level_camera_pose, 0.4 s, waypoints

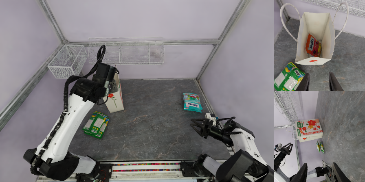R 335 623 266, -75 27 61, 17 96 -21, 45. L -156 445 400, -11 69 72, 97 -10 24, 33. Camera 792, 0 77 64, 100 0 0
R584656317425527561517596479045 L461611350489569572597490524033

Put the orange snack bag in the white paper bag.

R584656317425527561517596479046 L462613352487568572596491525034
